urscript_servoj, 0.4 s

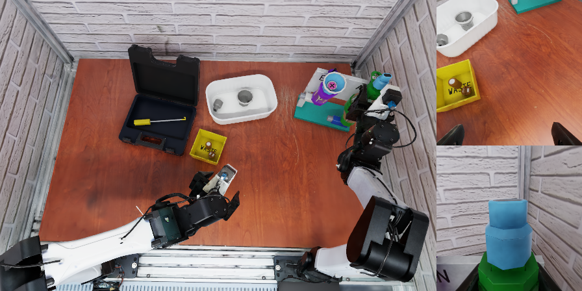R joints -20 97 47 53 -4 1, 477 -464 253, 96 -27 4, -27 -96 -1, 44. L joints -66 86 56 -14 -24 -19, 222 -46 160, 62 -45 -64, -60 -80 -3, 86. Camera 67 -30 911, 34 0 -94, 2 -100 1
servoj([-0.3417, 1.6852, 0.8209, 0.9196, -0.0673, 0.0240]) # right
rq_move(129) # right
servoj([-1.1563, 1.4960, 0.9742, -0.2407, -0.4174, -0.3272]) # left
rq_move(8) # left

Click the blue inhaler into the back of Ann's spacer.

servoj([-0.3389, 1.7015, 0.7847, 0.9428, -0.0641, 0.0182]) # right
rq_move(255) # right
rq_move(6) # left
